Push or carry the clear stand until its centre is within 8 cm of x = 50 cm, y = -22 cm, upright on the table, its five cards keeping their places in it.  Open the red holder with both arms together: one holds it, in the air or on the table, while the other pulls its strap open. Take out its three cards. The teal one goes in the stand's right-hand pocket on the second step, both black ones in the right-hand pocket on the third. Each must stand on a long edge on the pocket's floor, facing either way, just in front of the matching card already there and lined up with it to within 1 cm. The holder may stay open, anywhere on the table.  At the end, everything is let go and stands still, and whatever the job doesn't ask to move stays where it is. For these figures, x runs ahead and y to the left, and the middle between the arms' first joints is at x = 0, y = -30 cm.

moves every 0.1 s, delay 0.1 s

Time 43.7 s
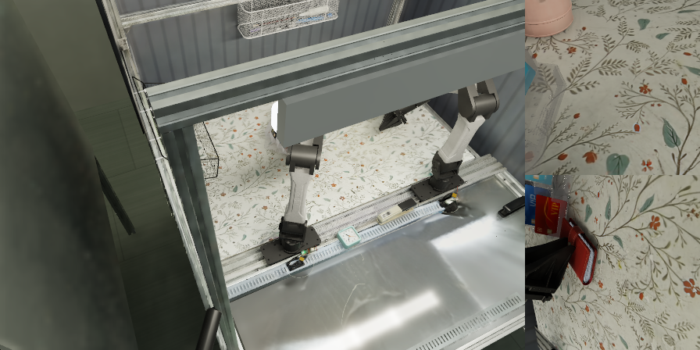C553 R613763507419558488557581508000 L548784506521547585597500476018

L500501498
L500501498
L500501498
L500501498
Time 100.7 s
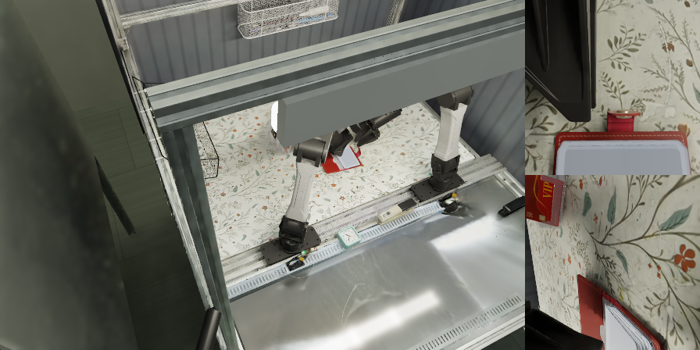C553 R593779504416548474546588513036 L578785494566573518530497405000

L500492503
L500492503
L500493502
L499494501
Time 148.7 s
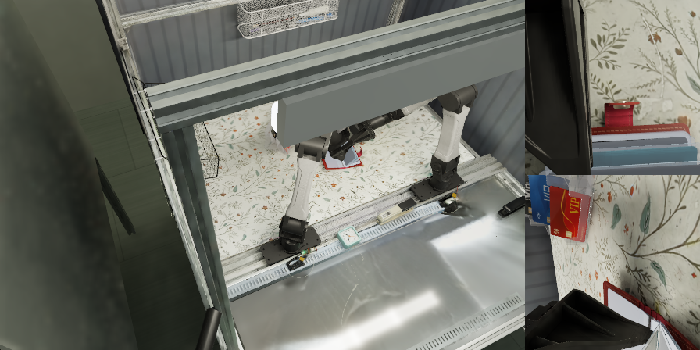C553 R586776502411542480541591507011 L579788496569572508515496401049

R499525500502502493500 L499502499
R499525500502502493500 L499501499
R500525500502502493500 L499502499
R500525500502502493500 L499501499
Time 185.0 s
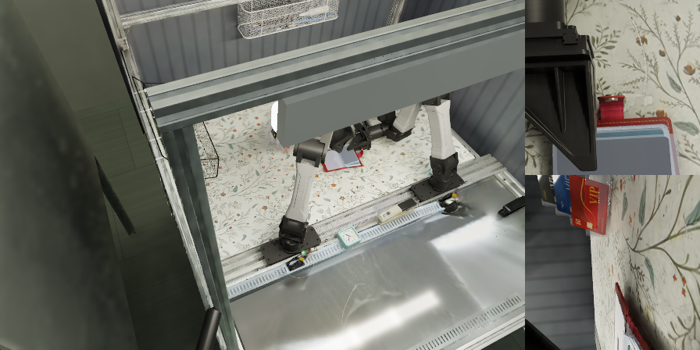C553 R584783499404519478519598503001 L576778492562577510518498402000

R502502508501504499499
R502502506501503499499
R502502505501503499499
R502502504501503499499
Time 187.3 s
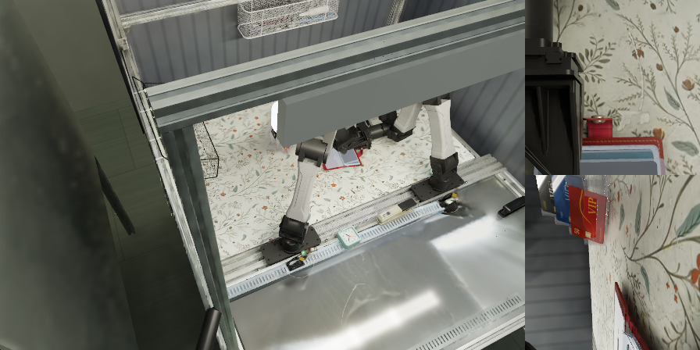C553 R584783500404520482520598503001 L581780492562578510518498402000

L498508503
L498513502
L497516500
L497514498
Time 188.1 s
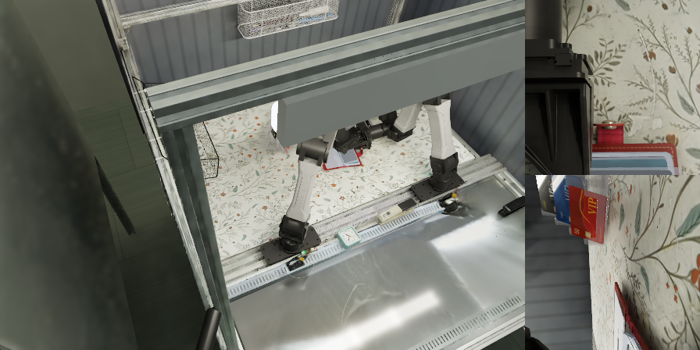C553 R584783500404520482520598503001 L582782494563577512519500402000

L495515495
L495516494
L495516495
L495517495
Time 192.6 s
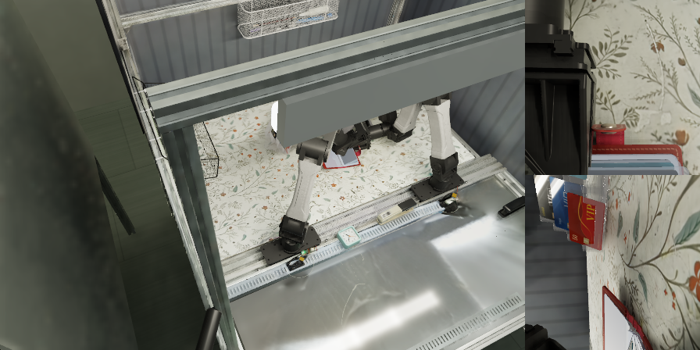C553 R584784501403521485520598504006 L581786494564576514520501402000

R486500496498498500495 L498505492496500501500
R486500496 L499505492496501501500
R486500497 L499504492496501501500
R486500496 L498505492496500501500
R486500496 L499505492496500501500
R486500496 L499505492496501501500
R486500496 L499505492496501501500
R486500497 L499504492496501501500
R486500496 L499504492496501501500
R486500496 L499504492496501501500
R486500496 L499505492496501501500
R486500496 L499505492496501501500
R486500496 L499505492496500501500
R486500496 L499505492496501501500
R486500496 L499505492496501501500
R486500496 L499504492496501501500
R490499497498498500507 L499504492496501501500
R493498498 L499505492496501501500
R496498499498498500514 L499504492496501501500
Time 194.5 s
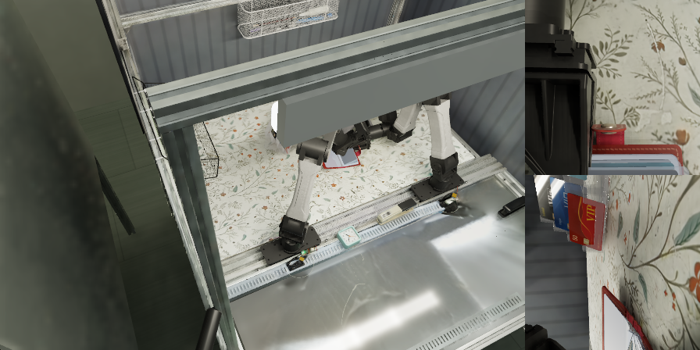C553 R584784501403521485520598504006 L581786495563576514521501402000

R500497499 L499504492496501501500
R499497497498498500496 L499502495496501501500
R498498497499497500487 L500500499496501501500
R498497497499497500504 L501500499497501501500
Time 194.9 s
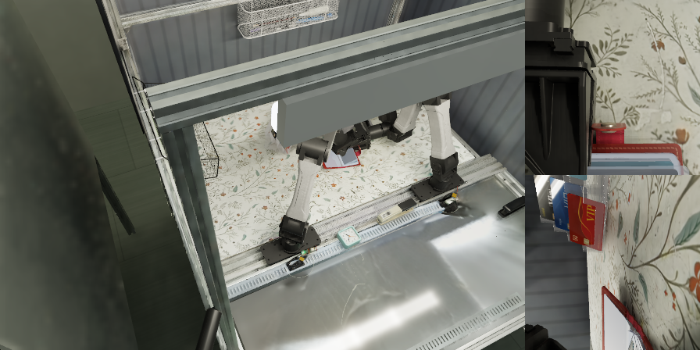C553 R584784501403521485520598504007 L581786494563576514521500402000

R498497497498497500507
R498497497498498500500
R498497497498498500500
R498497497498497500500
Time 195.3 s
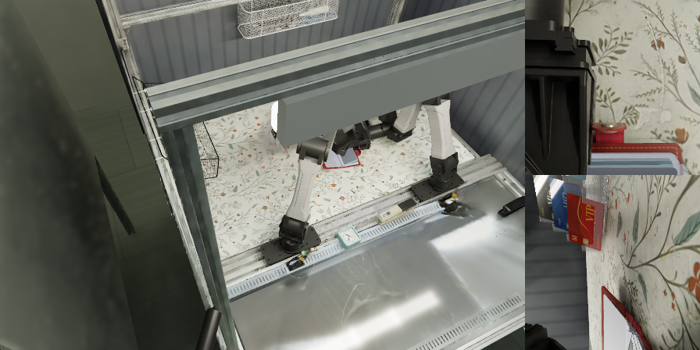C553 R584784501403521485521598504012 L581786494563577512521499402000

R498497497498497500500
R498497497498497500500
R498497497 L501495499
R498497497 L501492499
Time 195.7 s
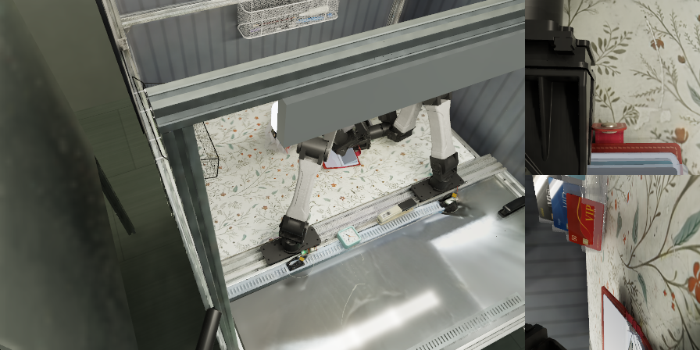C553 R584784501403521485521598504012 L581786494562577512520499402000

R498497497 L501490499
R498497497 L500487499
R498497497 L502483501
R498497497 L504478505503500498500
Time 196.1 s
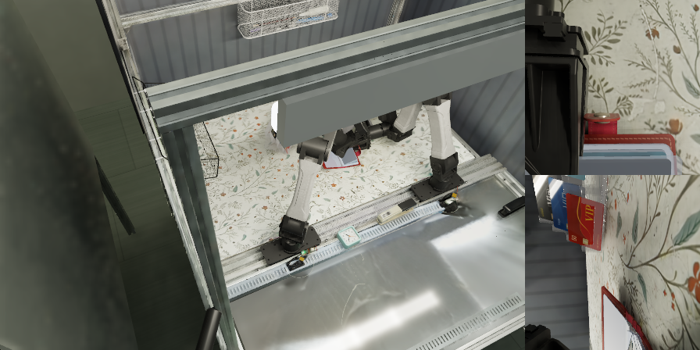C553 R584784501403521485521598504012 L579788491559580508520494402000

R498497497 L507474511505500496500
R498497497 L510472515508500495500
R498497497 L511473517509500494500
R498497497 L511474517509500494500
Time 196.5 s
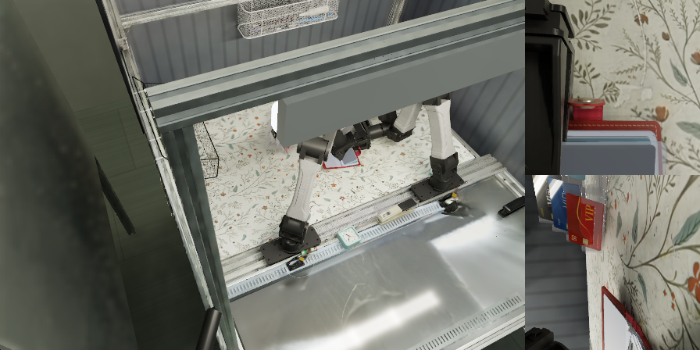C553 R584784501403521485521598504012 L578788490558581505521491403000

R498497497 L511474517509500494500
R498497497 L511474517509500494500
R498497497 L511476516509500494500
R498497497 L509478513508500494500
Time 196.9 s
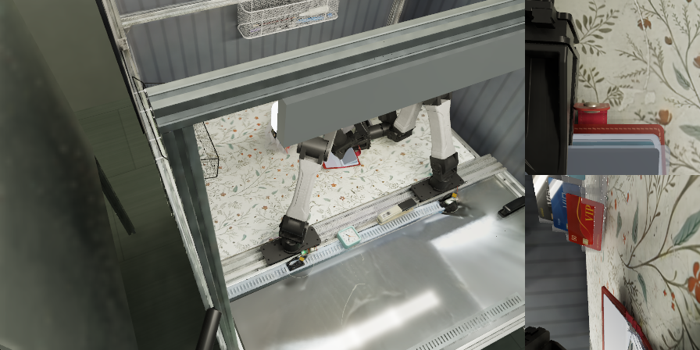C553 R584784501403521485521598504012 L579787491558581507521493402000

R498497497 L507481509506500495500
R498497497 L506485506504500496500
R498497497 L504491503502500498500
R498497497 L501498500
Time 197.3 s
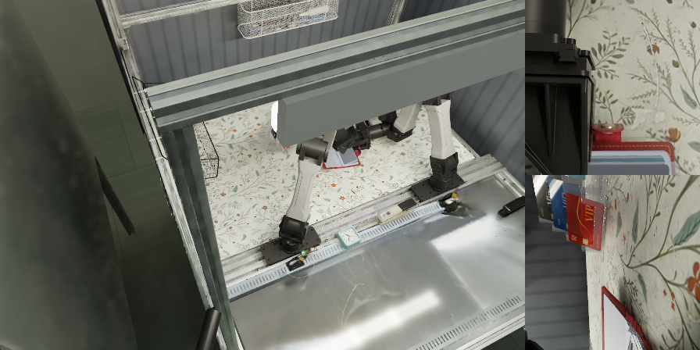C553 R584784501403521485521598504012 L581781495562578512521499402000

R498497497 L500502498
R498497497 L499502497
R498497497 L499503498
R498497497 L499503498
R498497497 L499503498
R498497497 L499502498
R498497497 L499502498
R498497497 L499502498
R498497497 L499502498
R502496498499497498500 L493502496
R505495500500496497500 L488502495
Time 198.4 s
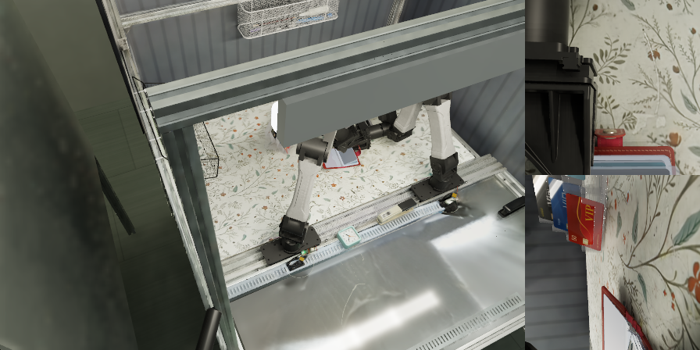C553 R584784501404522484521598503012 L581781494562578512521498402000

R508495502500496495500 L489502495
R509493502501495495500 L491501495
R510493501503494493500 L492500497
R511492500505493493500 L494500498
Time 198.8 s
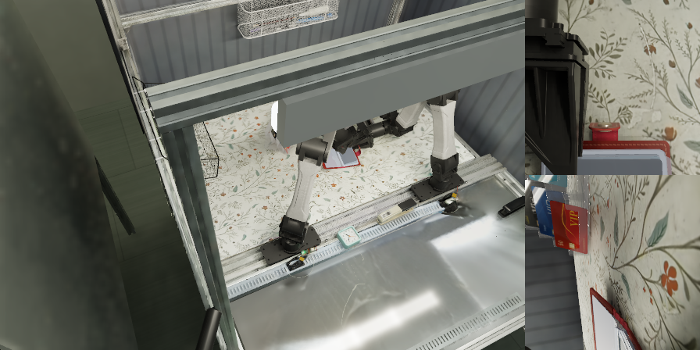C553 R587785503405529485529596499012 L580782493562578511521497402000

R512491500507493492500 L494500498
R512490499509493492500 L494500498
R507489497509492496500 L495500499
R500486497509492501500 L497500500
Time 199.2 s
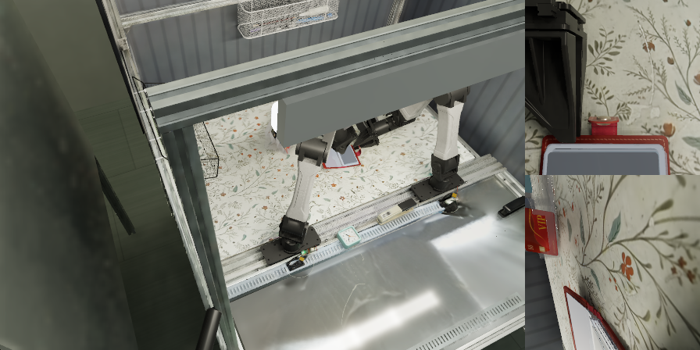C553 R594786504412544484545589497012 L579782493562578511521498402000

R492483498510492499500
R488479500512492496500
R482476503514492494495
R480477501514492494495
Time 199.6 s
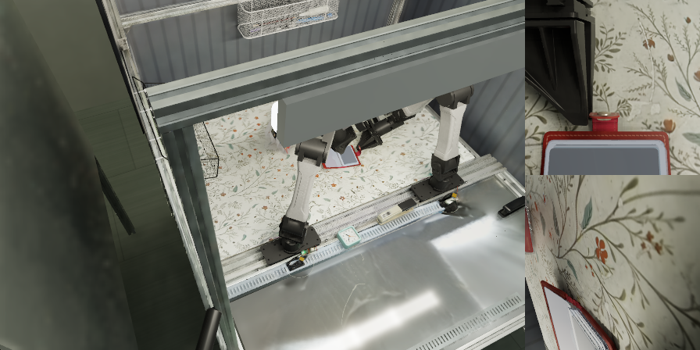C553 R595786504417554483555584499006 L579782493562578511520498402000

R481481500512493497494
R483485499509494501500
R481486500508494505500
R478484502509494508500
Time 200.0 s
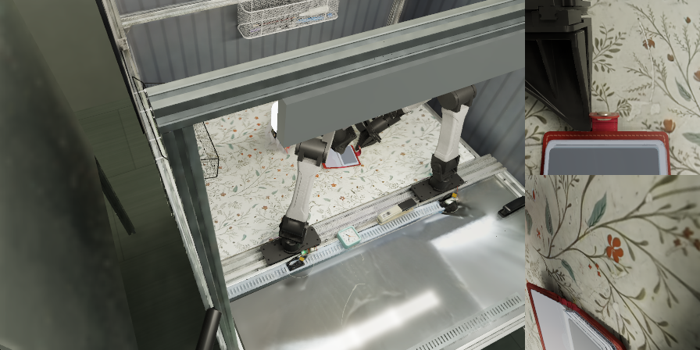C553 R594787502424562483563578502000 L579782493562578511520498402000

R475482502509494509500
R476481503509494510500
R478481505509494511500
R480480506509494511500
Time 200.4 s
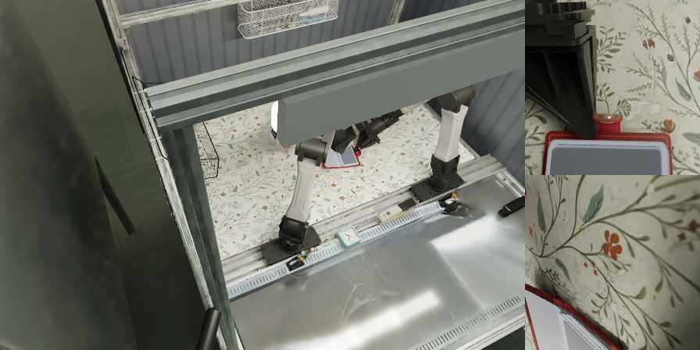C553 R593788501425564483565576502000 L579782493562578511520498402000

R480480506508494511500
R480480505508494511500
R480480505508494511500
R482481505508495511500
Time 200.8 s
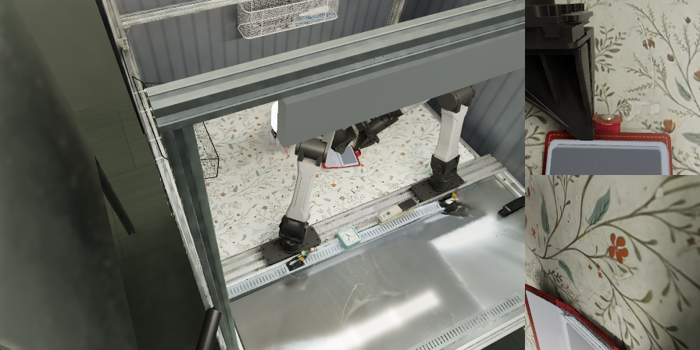C553 R592787502425564483564577504000 L579782493562578511520498402000

R487484503506496509500
R492488502504497507500
R496491501502498504500
R498495501
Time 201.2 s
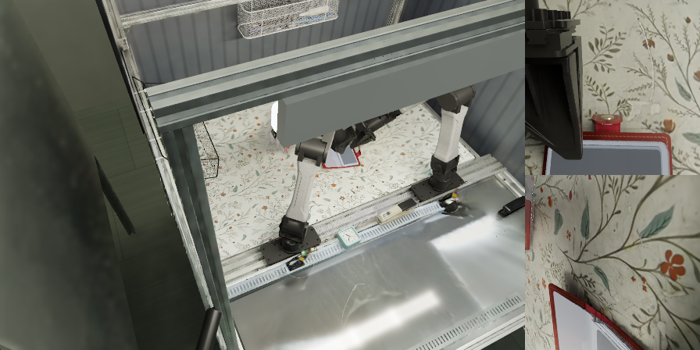C553 R588783503420558484557581511000 L579782493562578511520498402000

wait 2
R501501499
R501501499
R502501499
R501501499
R501502499
R501502499
R501502499
R501501499
R502506499500502499500 L504504501500501500500
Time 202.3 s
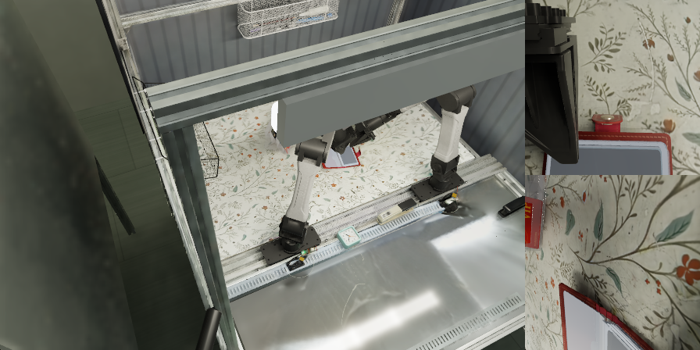C553 R587782503420558483556582511000 L579782493562578511520498402000

R503510498500504499500 L508508501500503500500
R503514498500504499500 L507508502500503500500
R503517498499504499500 L506508502
R502517500500503499500 L506508502
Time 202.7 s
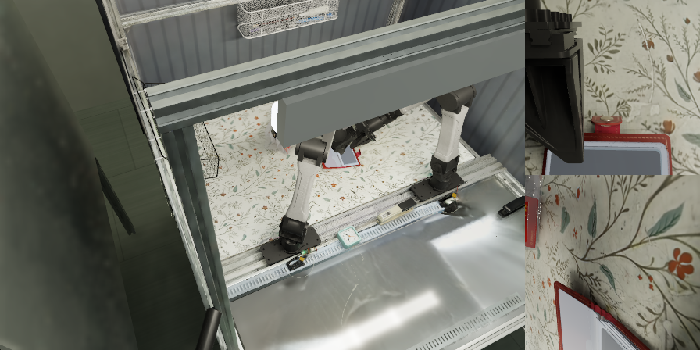C553 R588784502420557484556582511000 L579782493562578511520498402000

R501519501500503499500 L505508503
R502519499498503498500 L504512503
R503517498497503497500 L504516503
R503513498497503497500 L503515502
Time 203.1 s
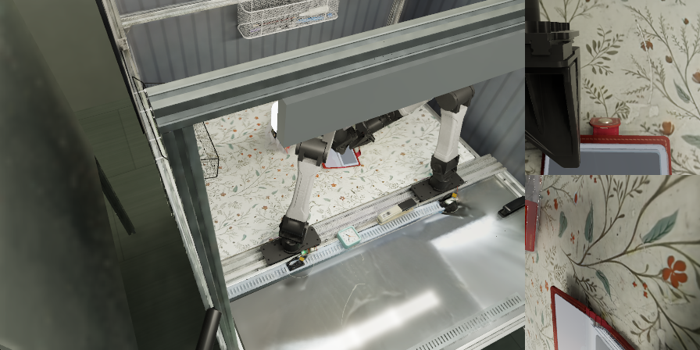C553 R587785503419556486555583512000 L579782493562578511519498402000

R503512498498502497500 L502514501
R504512498498502497500 L501515500
R504512498498502497500 L501517499
R503511497497502498500 L499520497
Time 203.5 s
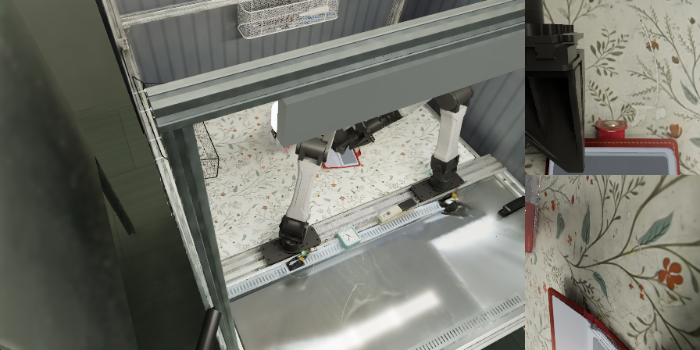C553 R587786503419556486555583512000 L580783494563577512519500402000

R503509498498502498500 L499521496
R504509498498501497500 L498519496
R504509498499501496500 L499516497
R504509498499501496500 L499513498
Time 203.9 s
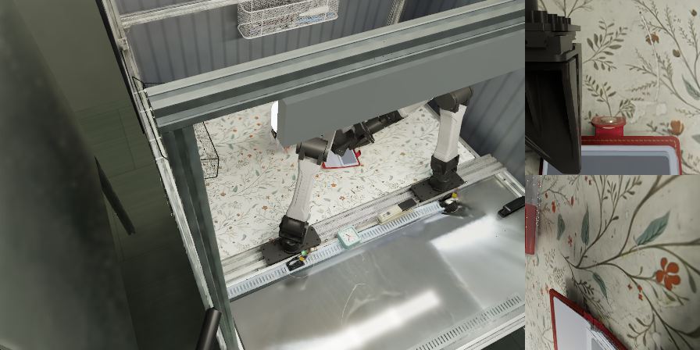C553 R587786503418555486554583510000 L580786494562577511518499402000

R504509497499501496500 L499512498
R504508497499500496500 L499512497
R504508497499500496500 L499512497
R504508497499500496500 L498511497
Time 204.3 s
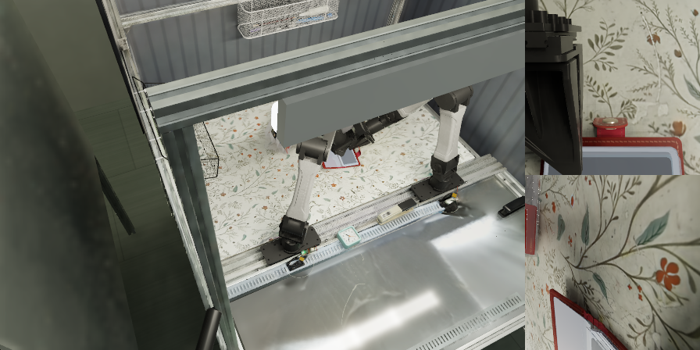C553 R587786503418555486554584510000 L580786494563577511518500402000

R504508497499500496500 L498511497
R504508497499500497500 L498510497
R504508497499500497500 L498510497
R504508497499500497500 L498509497
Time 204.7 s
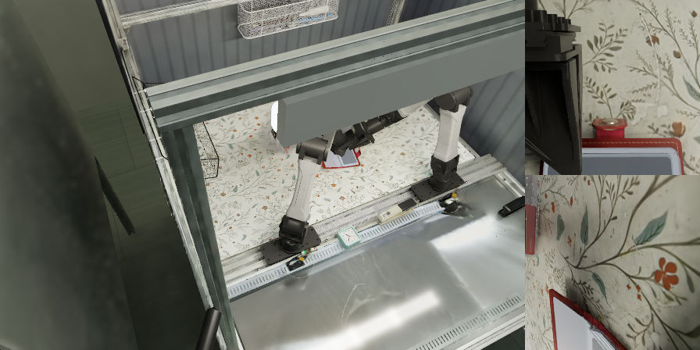C553 R587786503418555486554584510000 L580787494564576511518499402000

R504508497499500496500 L498509497
R504508497499500496500 L498509497
R504508497499500496500 L498509497
R504508497499500496500 L498509497
R504508497499500496500 L498509497
R504508497499500496500 L498509497
R504508497499500496500 L498509497
R504508497499500496500 L494509496
R504508497499500496500 L491509496
R504508497499500496500 L488509495
R504508497499500496500 L486509494498500503500
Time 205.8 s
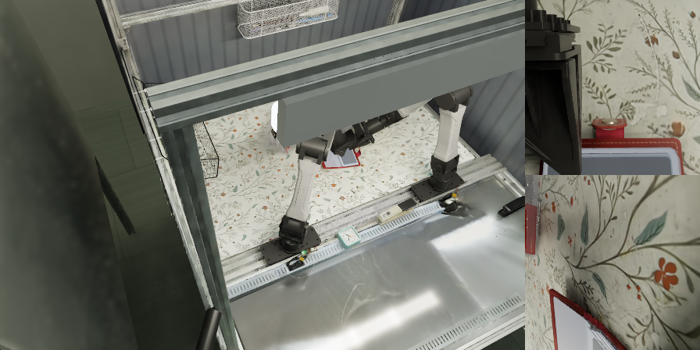C553 R587786503417555486554584510000 L580787494565575510517499401000

R504508497499500496500 L484509493498499503500
R504508497499500496500 L482509492498499504500
R504508497499500496500 L481509492498498506500
R504508497499500496500 L479509491497498507500
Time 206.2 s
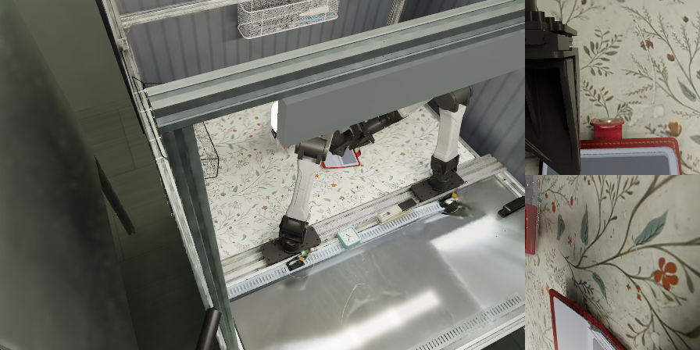C553 R587786503417555486554584510000 L580787494568572510515499401000

R504508497499500496500 L476509491497497508500
R504508497499500496500 L475509491496497508500
R504508497499500496500 L476509491496496509500
R504508497499500496500 L476509491495495510500
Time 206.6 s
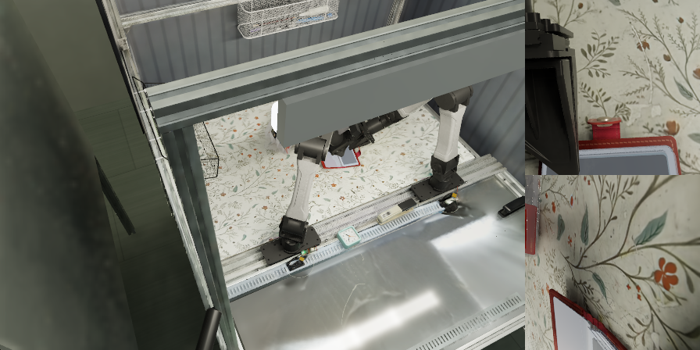C553 R587786503417555486554584510000 L580787494570571510513501401000

R504508497499500496500 L476509491495495510500
R504508497499500496500 L476509491495495510500
R504508497499500496500 L476509491495495510500
R504508497499500496500 L477509491495495510500
R504508497499500496500 L477509491495495510500
R504508497499500496500 L477509491495495510500
R504508497499500496500 L477509491495495510500
R504508497499500496500 L477509491495495510500
R504508497499500496500 L479509491495495509500
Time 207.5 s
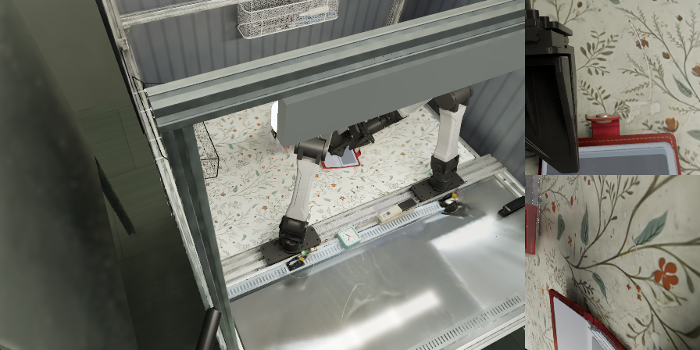C553 R587786503417555486554584510000 L579787494570571510513501401000

R504508497499500496500 L480509491495495509500
R504508497499500496500 L482508493496495509500
R504508497499500496500 L484508493496496508500
R504508497499500496500 L492503496497498504500
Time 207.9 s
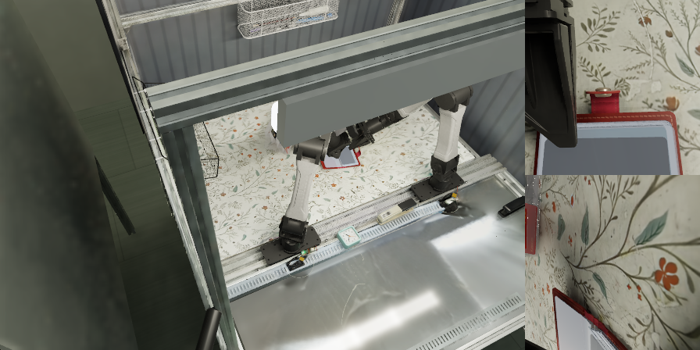C553 R587786503417554486554584510000 L576788493566574510515500401000

R504508497499500496500 L494502497498498504500
R504508497499500496500 L494502497498498504500
R504508498500501496500 L494502497498498504500
R504508497499501496500 L494502497498498504500
R504508497499501496500 L494502497498498504500
R504508497499501496500 L494502497498498504500
R504508497499501496500 L494502497498498504500
R504508498499501496500 L494502497498498504500
R504508498500500496500 L494502497498498504500
R504508497500500496500 L494502497498498504500
R505508498499501496500 L496497498498498504500
R506507498499501496500 L498493498498498504500
R508507498499500496500 L499485498498498504500
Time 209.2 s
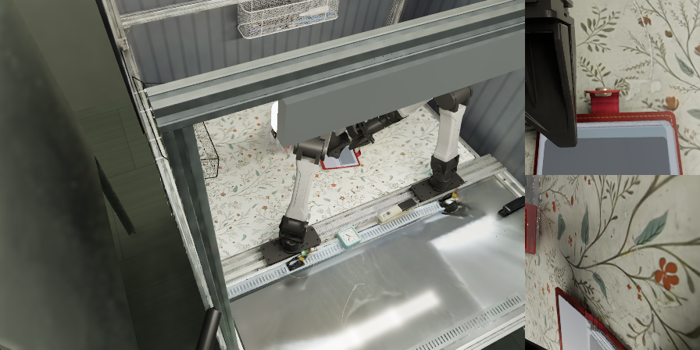C553 R587786503417554486554584510000 L575788493566574510515500401000

R509507498500500496500 L500478499498498504500
R509507498500500496500 L502479499
R508507497499500496500 L505480500
R508507496499500496500 L512481502
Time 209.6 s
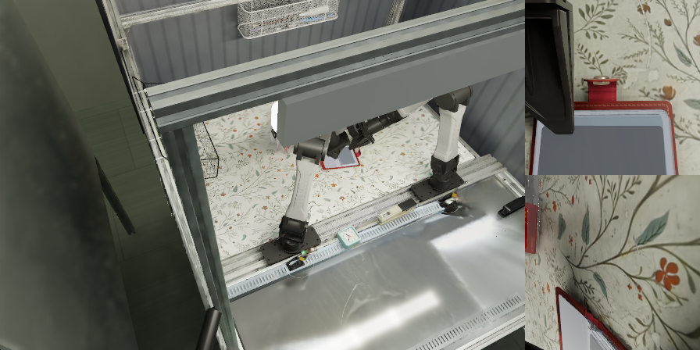C553 R587786503417554486553584510000 L573788492562578508516497401000

R508507497499500496500 L518481505
R508507497499500496500 L523481506502500497500
R508507496499500496500 L528481508502500496500
R508507496499500496500 L527482509503501495500
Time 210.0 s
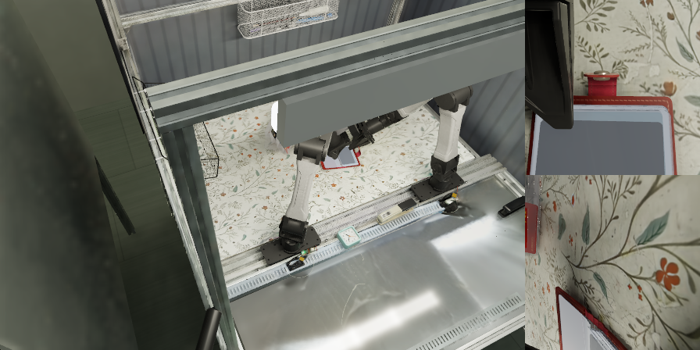C553 R587786503417554486553584510000 L573787491558581508519496402000

R508507496499500496500 L527482510504502493500
R508507497499500496500 L524487512505502492500
R508507497499500496500 L524490513506502491500
R508507496499500496500 L524491513506502491500
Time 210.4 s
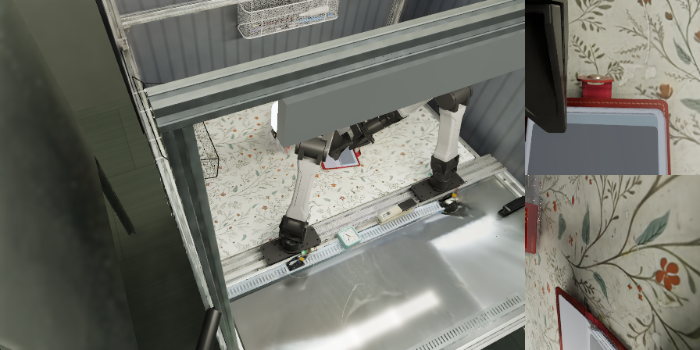C553 R587786503417554486553584510000 L574788490556582507520495402000

R508507496499500496500 L523494513506502491500
R508507497499500496500 L523496513506503491500
R508507496499500496500 L523498513506503491500
R508507496499500496500 L523501513506503492500
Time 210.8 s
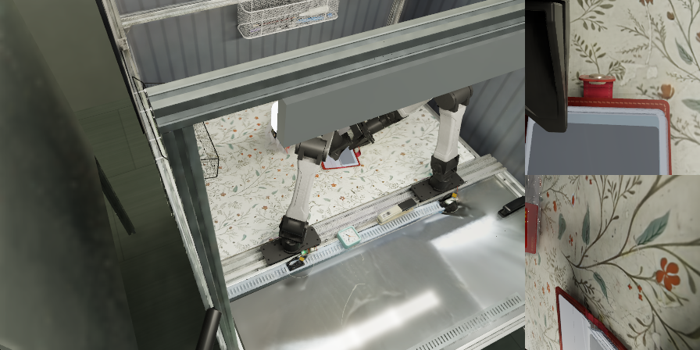C553 R587786503417554486553584510000 L574788490557582507520495402000

R508507497499500496500 L521502511506503492500
R508507497499500496500 L520503511506503492500
R508507497499500496500 L520503511506503492500
R508507497499500496500 L520503511505503493500
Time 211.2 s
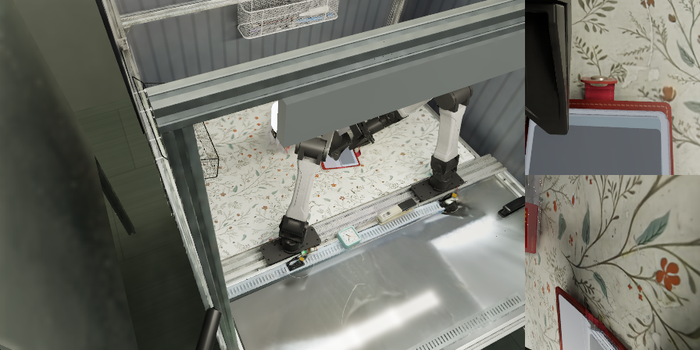C553 R587786503417554486553584510000 L574788490558581508521495402000

R508507496499500496500 L520503511505503493500
R508507496499500496500 L520503511505503494500
R508507497499500496500 L520503511505503494500
R508507497499500496500 L520503511505503494500
R508507497499500496500 L520502511505503493500
R508507496499500496500 L520502511505503493500
R508507496499500496500 L520502511506503494500
R508507497499500496500 L520503511505503494500
R508507497499500496500 L520503511505503494500
R508507496499500496500 L521502511505503493500
R508507496499500496500 L521502511505503493500
R508507497499500496500 L520503511505503494500
R508507497499500496500 L520503511506503494500
R500500500500500500500 L500500500500500500500
hold
L502500499
L503500499
R501500502 L502497499
L502494499
L501491499
L500488499
L501488499
L501488500
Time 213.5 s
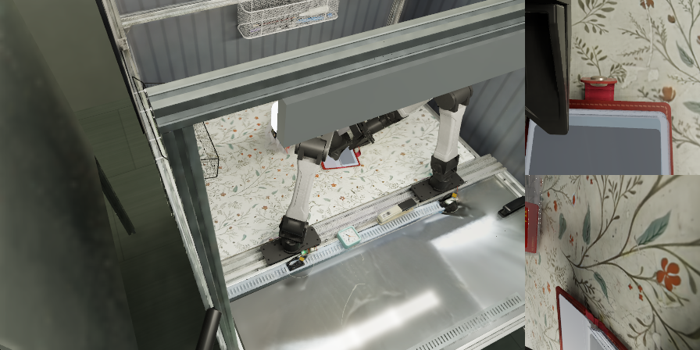C553 R587786503417554486553584510000 L574788490558581508520495402000

L501488500
L501488500
L501488500
L501488500
L501489500
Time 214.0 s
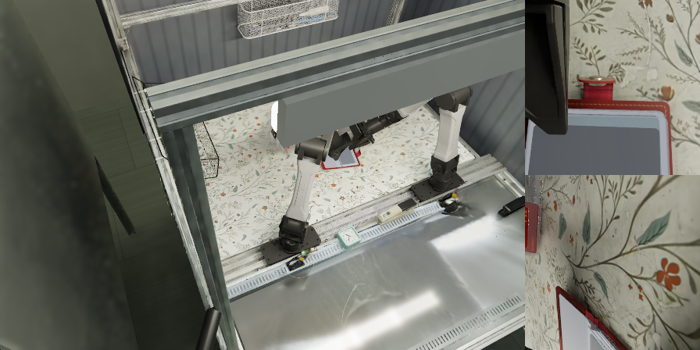C553 R587786503417554486553584510000 L574788490558581507520495402000

L501489501
L502490502
L504492504502500498500
L510493509505501496500
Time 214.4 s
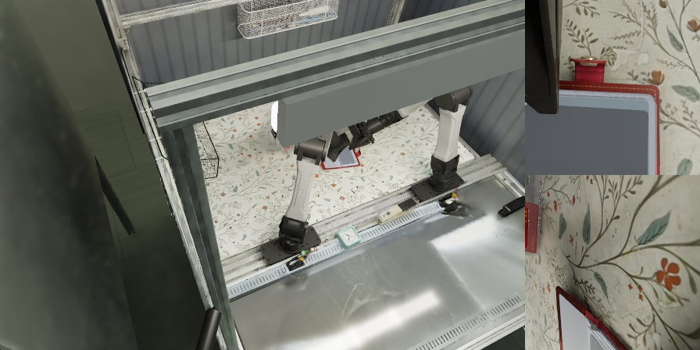C553 R587786503417554486553584510000 L571787488555584504522491403000

L512493511506502496500
L512493511506502496500
L511493511506501496500
L510494511505501496500
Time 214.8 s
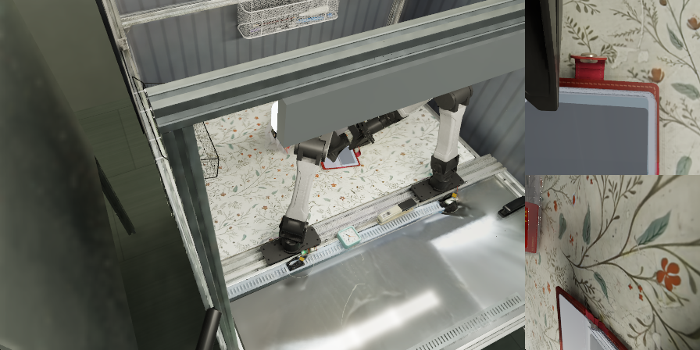C553 R587786503417554486553584510000 L571787489555583505522492403000

L508495507504501497500
L506496503502501497500
L504498500
L502499498
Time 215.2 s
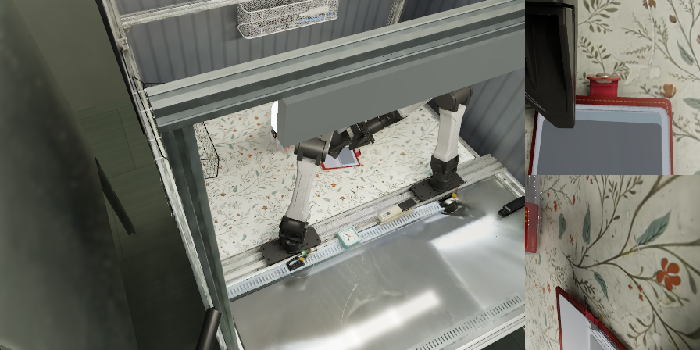C553 R587786503417554486553584510000 L573786491557582509521496402000

L500501497
L499501497
L499501498
L499501498
